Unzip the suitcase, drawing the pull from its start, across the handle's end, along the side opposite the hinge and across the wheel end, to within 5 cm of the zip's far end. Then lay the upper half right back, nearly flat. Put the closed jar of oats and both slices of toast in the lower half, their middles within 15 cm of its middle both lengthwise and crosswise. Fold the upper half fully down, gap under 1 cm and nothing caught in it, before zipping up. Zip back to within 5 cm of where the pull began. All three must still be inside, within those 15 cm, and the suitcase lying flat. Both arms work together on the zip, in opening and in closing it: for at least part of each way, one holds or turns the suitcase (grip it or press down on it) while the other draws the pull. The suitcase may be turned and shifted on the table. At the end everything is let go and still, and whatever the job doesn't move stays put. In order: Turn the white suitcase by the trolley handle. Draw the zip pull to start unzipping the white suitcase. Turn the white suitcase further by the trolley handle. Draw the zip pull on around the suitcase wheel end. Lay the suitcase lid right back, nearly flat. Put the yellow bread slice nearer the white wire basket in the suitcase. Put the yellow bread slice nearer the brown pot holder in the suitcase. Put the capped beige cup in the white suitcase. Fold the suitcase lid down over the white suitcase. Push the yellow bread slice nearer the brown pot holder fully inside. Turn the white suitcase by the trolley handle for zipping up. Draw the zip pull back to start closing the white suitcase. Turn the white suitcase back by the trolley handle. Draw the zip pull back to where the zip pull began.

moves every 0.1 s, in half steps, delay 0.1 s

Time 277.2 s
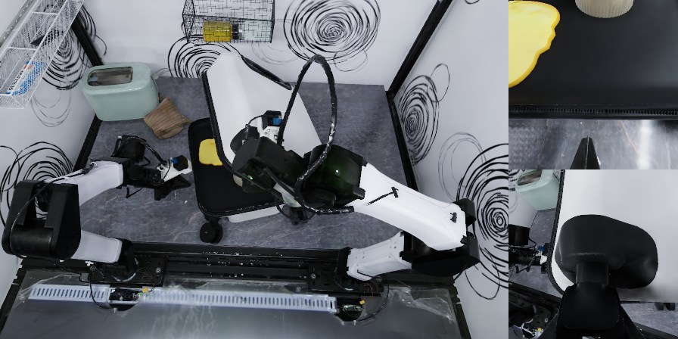C559 R505638332466569563594528520042 L459703355576563517523498403000

R460504510516522507500 L448456492500506498540
R469494514519524511500 L454456494502506498527
R467496516520524509500 L460450498500506498505
R467494518522524509500 L464448496494506498500
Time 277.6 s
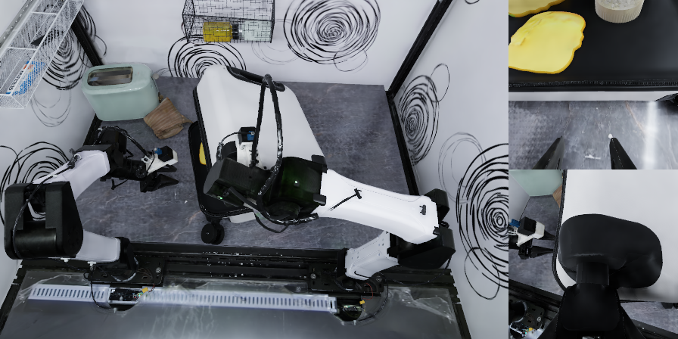C559 R498647329471572563596520522042 L451695358576562520524502403042

R467490520523524511500 L464446502494504498500
R465490520523522513500 L475440515494502498500
R467484520523522519500 L491442518492502498500
R465482520525522521500 L499438530490502496500
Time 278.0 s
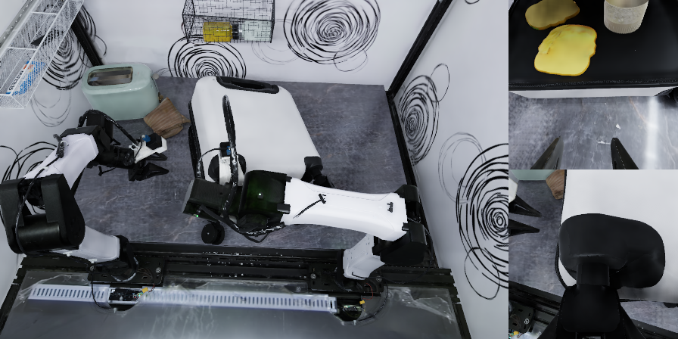C559 R491656327478575563597509523042 L445686363575563520523503403043

R471472523525522525500 L501456520490500496500
R467474522523520529500 L509458524490498496500
R463476522524520533500 L519458527488498499500
R457482520524520533500 L524446543490496498500
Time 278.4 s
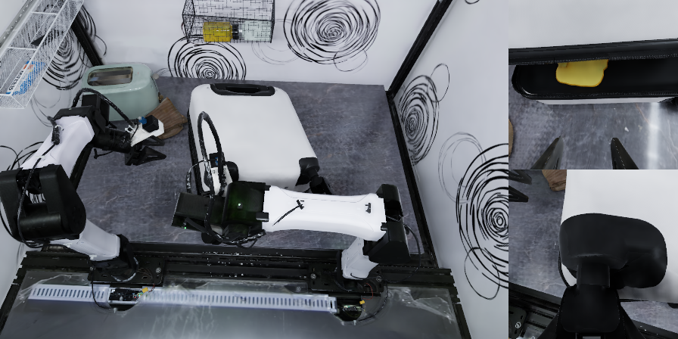C559 R488663325481575563597505523042 L445677370576562519522503403043

R461474522524520533500 L518458535490496498500
R459474522524518533500 L518466535488494499500
R459470522524518535500 L522468539488494499500
R457472522524518535500 L529460553490494500500
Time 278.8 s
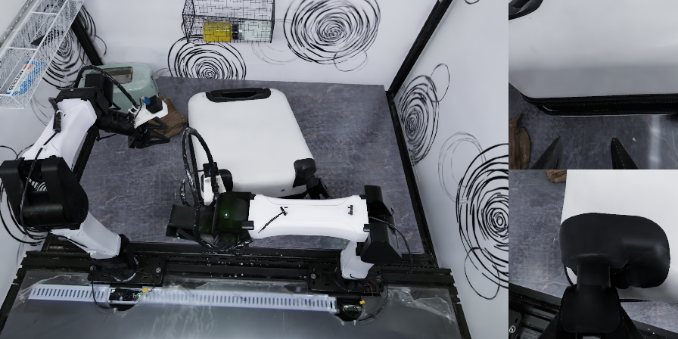C559 R484671324483575563597503523042 L449668378576561520523503403043

R459464524526518535500 L522470541492494500500
R461462524526516535500 L526478543490494502500
R461458524526516535500 L532488547488492503500
R459458524528516533500 L543486562490492502500
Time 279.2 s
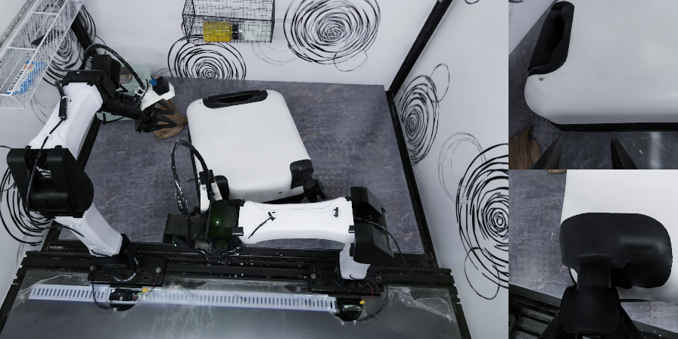C559 R482677323484576563597501523042 L455661386577560519523502403043

R461452524528516533500 L530496549492492504500
R461452524528516533500 L529498555496490506500
R459456524526514533500 L533500560496488506500
R457466522525514529500 L546498574498488506500
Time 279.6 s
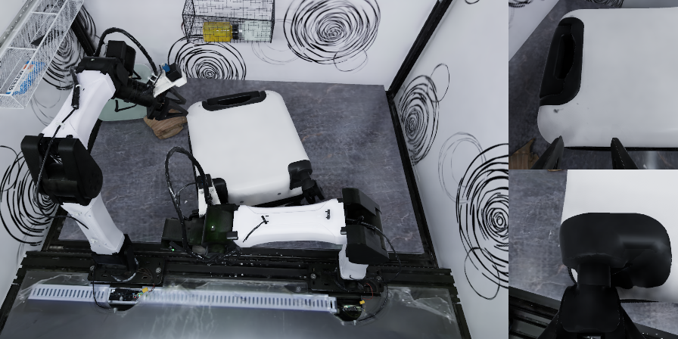C559 R482680323486575565597498523042 L462659393578560518524498403043

R457468522523514529500 L535504562498490506500
R459474520521512527500 L533508562498488506500
R459480520517512523500 L535508566498488506500
R459486520517510521500 L544506574500488506500
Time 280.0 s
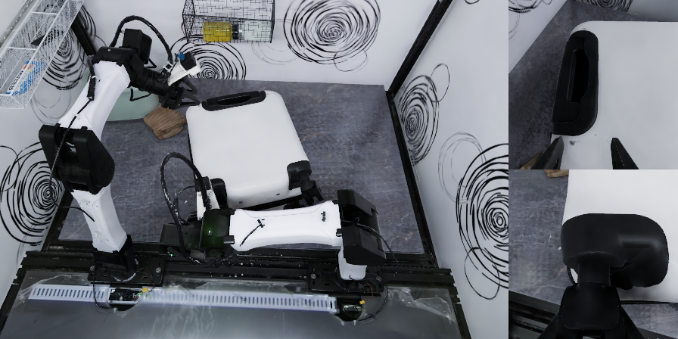C559 R481680323487572568597496523042 L470657402577561519525497403043

R459486520515510521500 L537508564500488506500
R461486520515510519500 L529520553500488506500
R463486520515508519500 L520524545500488506500
R463486520515508519500 L520526543502490506500
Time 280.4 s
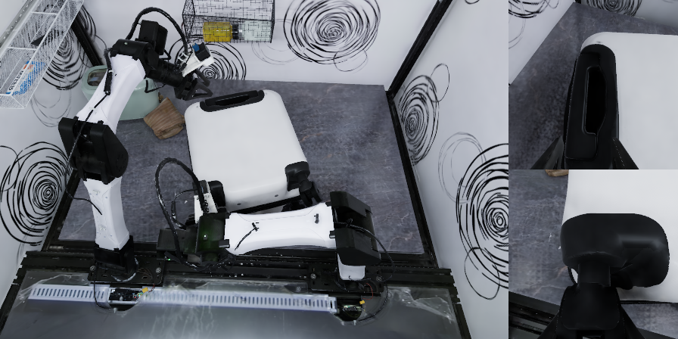C559 R480682322488571570597495523042 L477658410577561520527497404043

R465486520515508517500 L518524541502490506500
R467486520513508517500 L516522537504492506500
R467486520513508517500 L510518534504492506500
R469484520513508517500 L508516532504492506500
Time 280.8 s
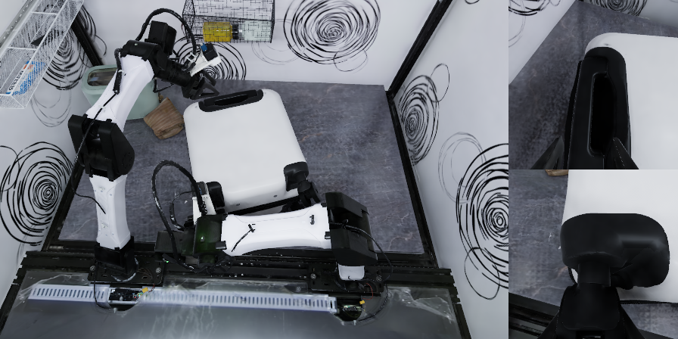C559 R479683322488570570597494522042 L481661413576562520529496404043

R469484520513508517500 L508516532504492504500
R469484520513508517500 L508516532504494504500
R471484519513508517500 L508518532504494504500
R471484519513508517500 L503514528506494506500
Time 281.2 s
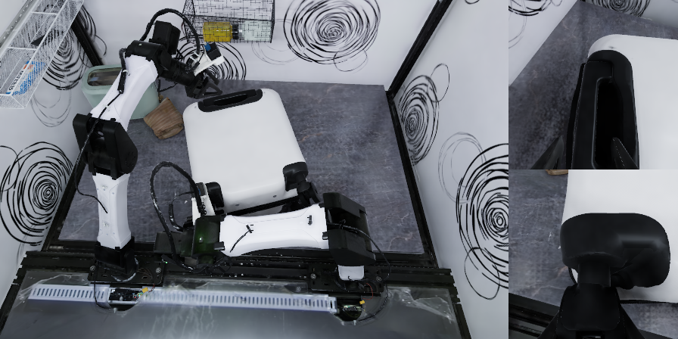C559 R479683322489570570597493522042 L483662415576562521529496404043

R471484519513508517500 L499514522504494506500
R471484519513508517500 L497510520506494506500
R471482521513508517500 L497508518504494504500
R471482521513508517500 L497510518504494504500
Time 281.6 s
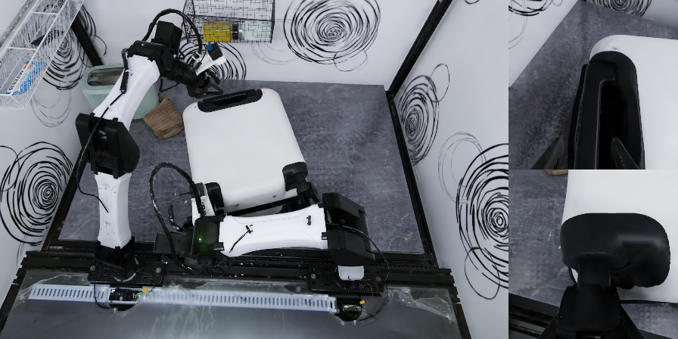C559 R479684322489570571597493522042 L484662416576562521530496405043

R473482519511508518500 L497510518504494506500
R477480515509506518500 L497510514504496504500
R482482511505504516500 L498508510
R488486507503504512500 L498506506
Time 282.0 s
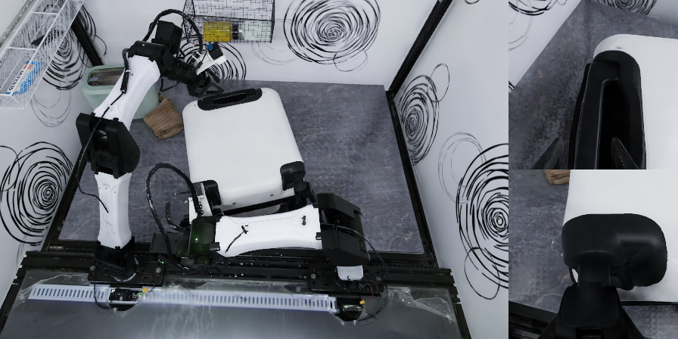C559 R476683324488567574598496520042 L483663417574562524531499405043

R494490502500502506500 L498506502
R498492500 L500506500
R500498496 L500506498
R502500494 L500504498
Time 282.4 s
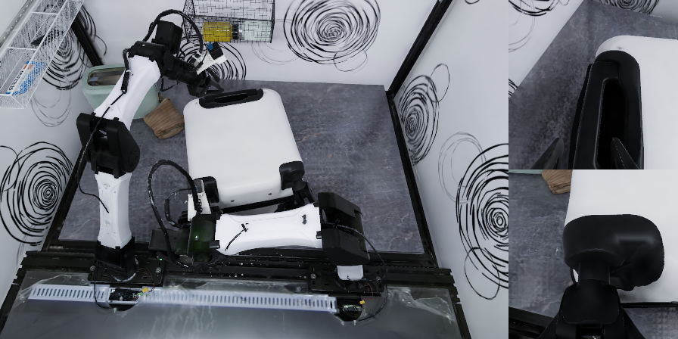C559 R475681325487565575598499518042 L483663418574563525532500405043

R502502494 L500504498
R502502494 L500504498
R502502494 L500504498
R502502496 L500504498
R502502496
R502502498
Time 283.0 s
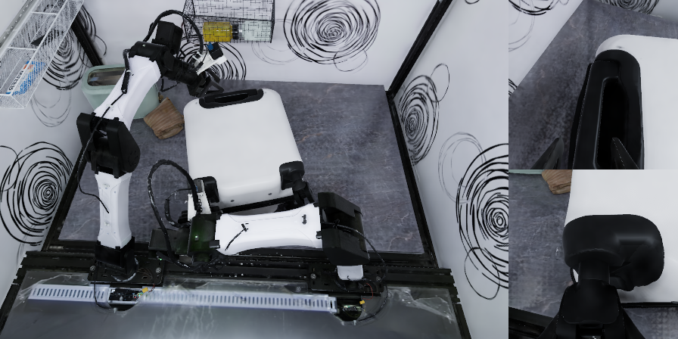C559 R475681325487565575598499518042 L483663418574563524532499405043

R502502498
R502500498
R502500498 L514514501
R502500498 L528526507
L534534508500502500500
L535532512
